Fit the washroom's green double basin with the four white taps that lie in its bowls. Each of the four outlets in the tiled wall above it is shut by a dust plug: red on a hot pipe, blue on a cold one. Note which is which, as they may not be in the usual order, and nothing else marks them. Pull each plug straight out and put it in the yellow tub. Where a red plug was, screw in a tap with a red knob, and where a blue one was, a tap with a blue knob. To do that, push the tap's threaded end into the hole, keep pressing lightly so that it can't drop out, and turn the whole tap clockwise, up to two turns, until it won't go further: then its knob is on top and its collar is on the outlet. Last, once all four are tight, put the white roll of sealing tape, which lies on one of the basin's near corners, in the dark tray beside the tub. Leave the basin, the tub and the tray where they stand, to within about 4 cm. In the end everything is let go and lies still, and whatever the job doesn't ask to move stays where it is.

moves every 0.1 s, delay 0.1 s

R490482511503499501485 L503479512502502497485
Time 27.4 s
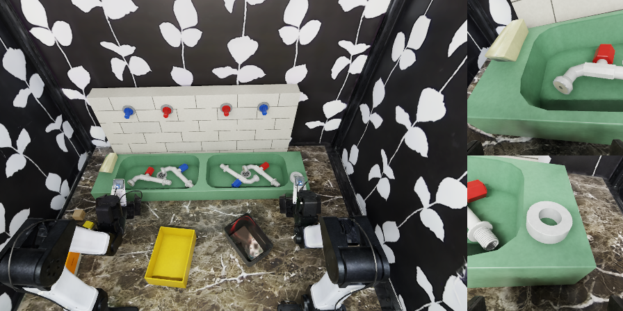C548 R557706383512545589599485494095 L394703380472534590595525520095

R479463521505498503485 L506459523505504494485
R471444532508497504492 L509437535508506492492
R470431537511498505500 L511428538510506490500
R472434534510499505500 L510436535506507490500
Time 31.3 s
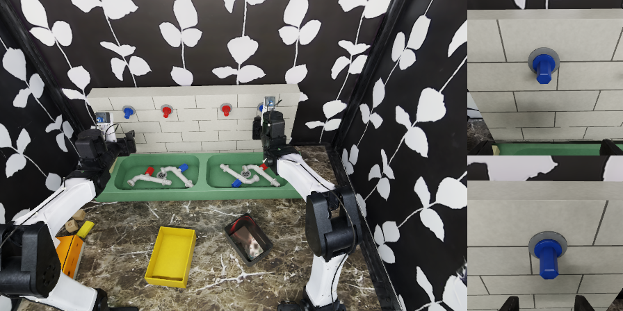C548 R524649429498520598600500502045 L403651410495518598600498506081

R500503521
R501505518
R501505515
R501504512
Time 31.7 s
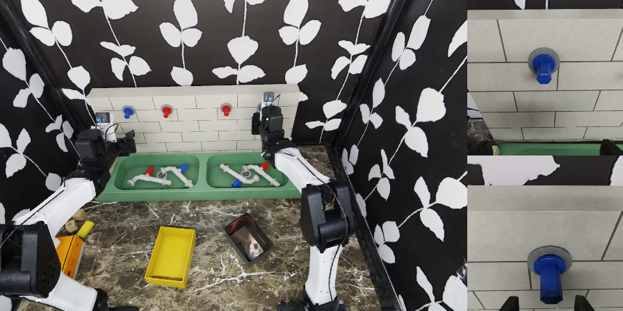C548 R523649435498520598600501502045 L403651410495518598600498506081

R502503511
R502503510
R502504509
R502504508
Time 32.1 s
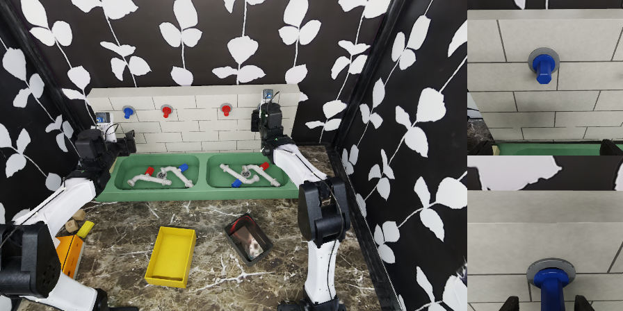C548 R523649438498520598600501502045 L403651410495518598600498506081

R502505508
R502504506
R502504504
R502504501
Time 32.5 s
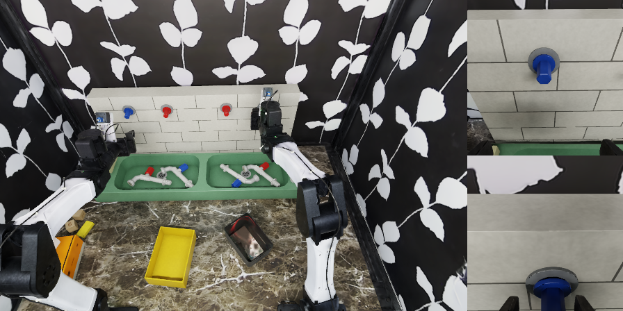C548 R523649440498520598600501502045 L403651410495518598600498506081

R502504501
R503504501
R502503501
R501503501
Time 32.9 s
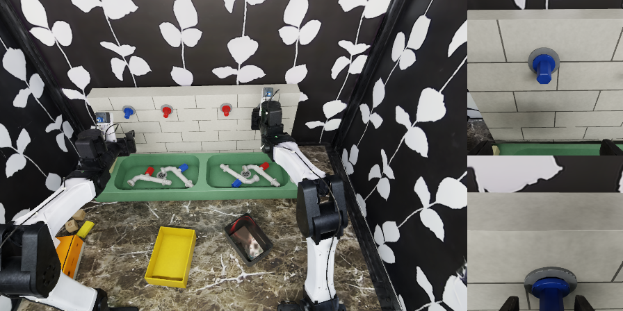C548 R524650440497520598600501503045 L403651410495518598600498506081

R499503500
R499502500
hold
hold
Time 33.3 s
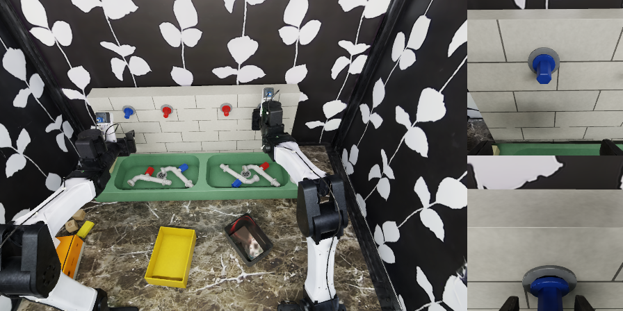C548 R524650440496521598600501504045 L403651410495518598600498506081

hold
hold
R502500500500500499492 L499499514500500500463
R503500500500500499492 L498499527500499501463
R503500500500500499460 L498498540500499501481
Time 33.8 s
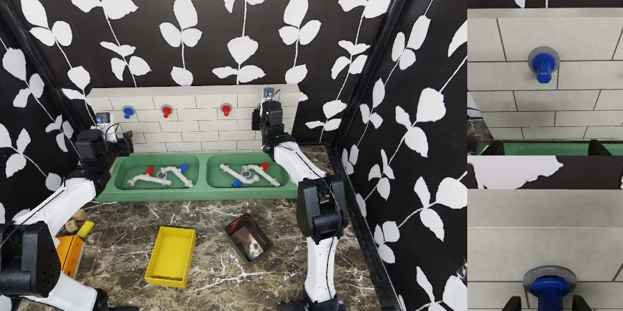C548 R524650440496521598600501504040 L403651411495519598600498506054

R502500500500500500463 L497495544
R501500499500500500483 L497494544
R500500499500500500484 L497494543
R500500499500500500484 L497498537
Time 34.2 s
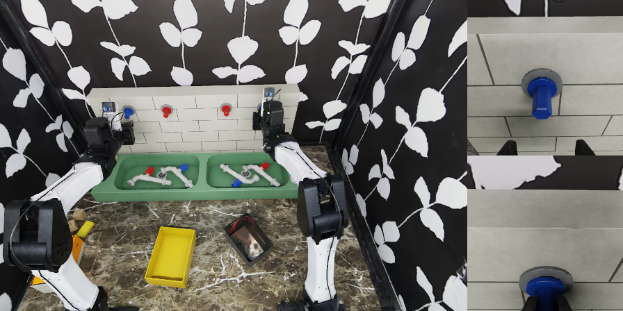C548 R524650441496521598600500504018 L403651425495518598600498506044

L496502531
R500500497 L496504521
R500500495 L496503515
R500500493 L496503509
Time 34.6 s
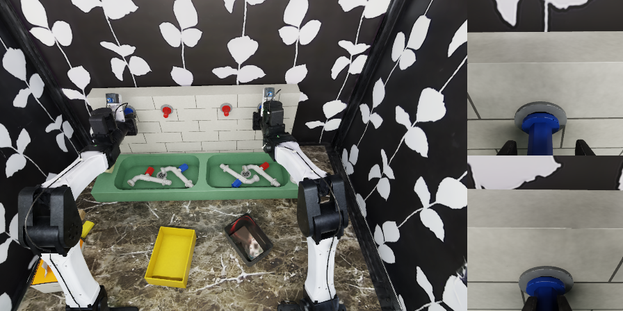C548 R524650441496521598600501504018 L402650434495517598600498506044

R500501491 L496502506
R500500487 L496503505
R500500484 L496503505
R500500479 L496503505
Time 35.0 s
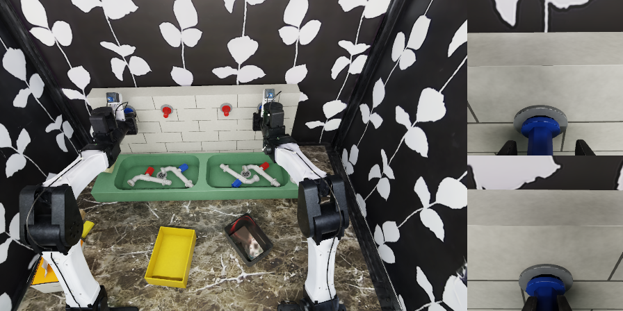C548 R524650440496519598600501504017 L402650435495517598600498506044

R501500477 L496503505
R501500466496499499490 L497503504
R500499458495498498490 L498502502
R498492458496497498490
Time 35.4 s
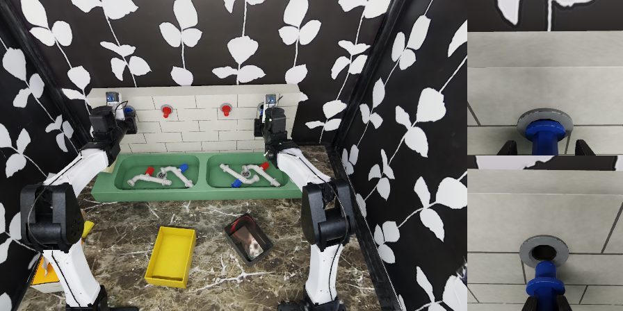C548 R525654433495524597600500505017 L401651436494519598600498506044

R489484457495494496490
R482485457492491495490
R481493461490491494490
R477502460488491494490
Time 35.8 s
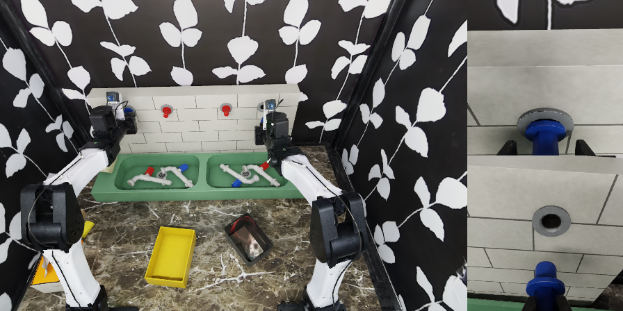C548 R524652422492531595599497509017 L401651436494519598600499506044

R475509458487491494490
R472512455486491494490
R480507463490493495490
R481505464492494495490
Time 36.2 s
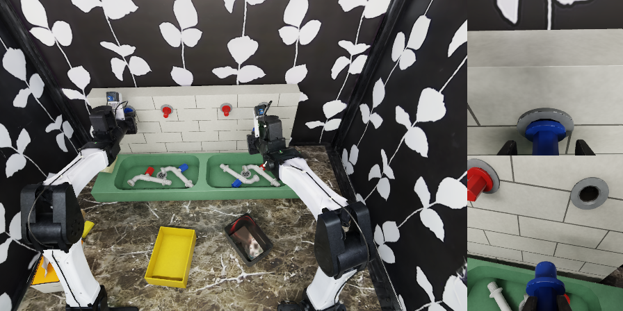C548 R516655410485543589598492520017 L401651436494519598600499506044

R481506463492495495490
R475507459491494495490
R482503467493496496490
R484503467493497496490
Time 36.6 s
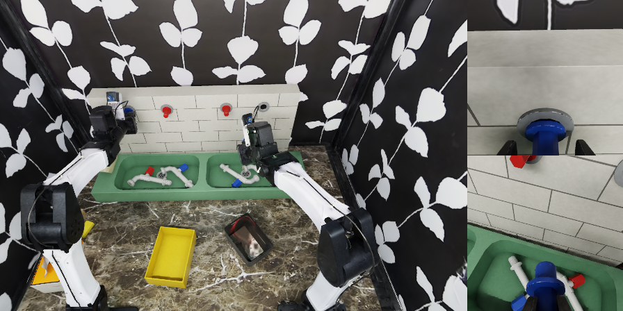C548 R507658400480551583595490529017 L401651436494519598600499506044

R484504466493498496490
R479505461492498496490
R484501468495499497490
R486501469495500497490
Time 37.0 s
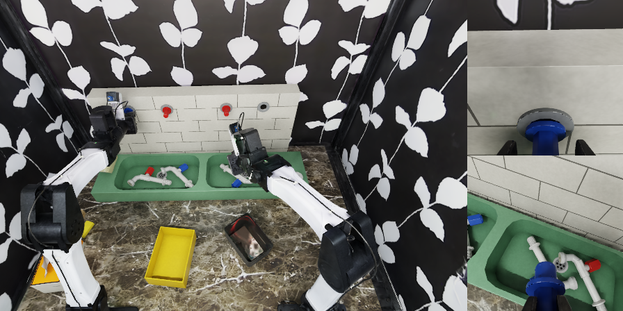C548 R500662390477559577592488536017 L401651436494519598600499506044

R486501469495500497490
R480502464494499497490
R485498471495500498490
R486497472495500498490
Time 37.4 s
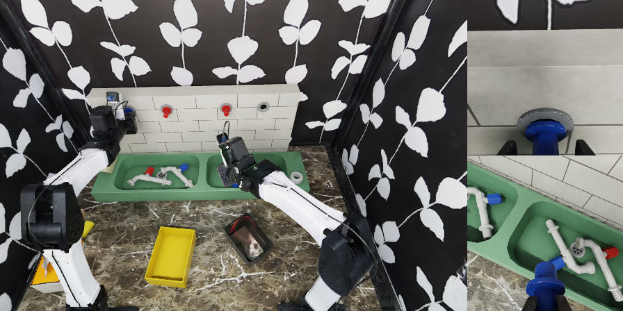C548 R492666381476566571590487542017 L401651436494519598600499506044

R485497473496500498490
R479499469495499498490
R483500475496500498490
R483503477495501497490
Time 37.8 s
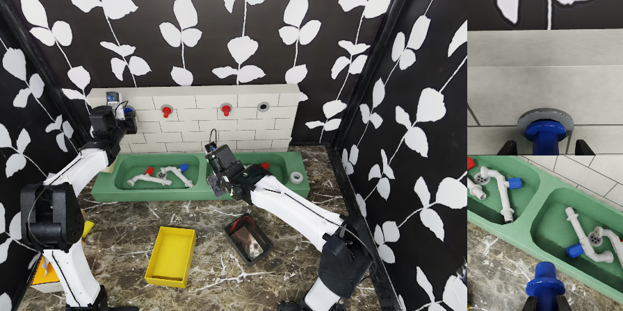C548 R485667371475571566587487547017 L401651436494519598600499506044

R482507476494501496490
R476511471493499495490
R483508476494500496490
R484508477494500496490
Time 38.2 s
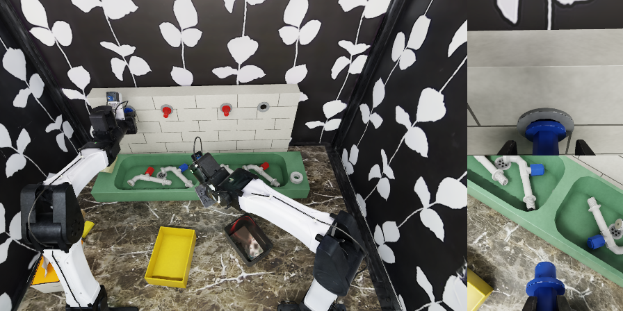C548 R477670362474576560584487552017 L401651436494519598600499506044

R483507477494500496490
R477509472493499496490
R482508476495499496490
R484510476494500495490
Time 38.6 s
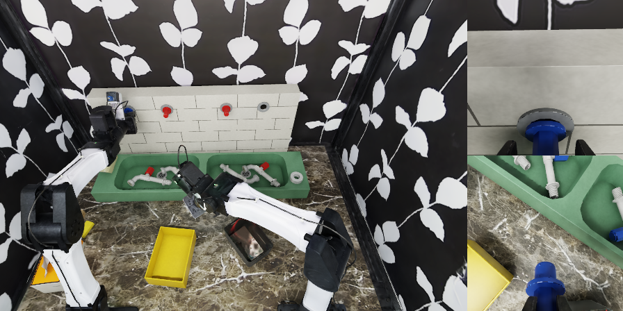C548 R470673355474580554581488557017 L401651436494519598600499506044

R483511476493499495490
R476512472492498495490
R483511476493498496490
R484513474492498495490
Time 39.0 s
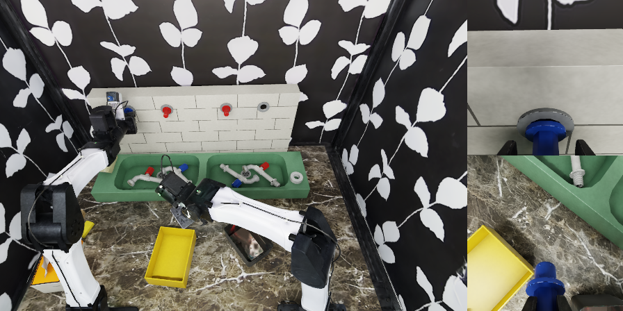C548 R463677347476585548578488561017 L401651436494519598600499506044

R483514473490497495490
R475516469489496494490
R481514473491496495490
R484518472489496494490
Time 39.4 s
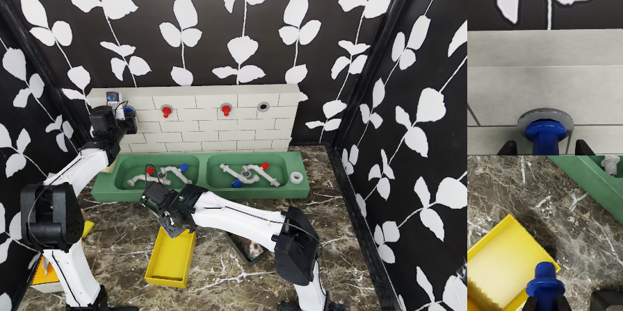C548 R455682340477589540575490566017 L401651436494519598600499506044

R486520472487495493490
R482520472486494493490
R484527472483491491490
R490531473480489488490
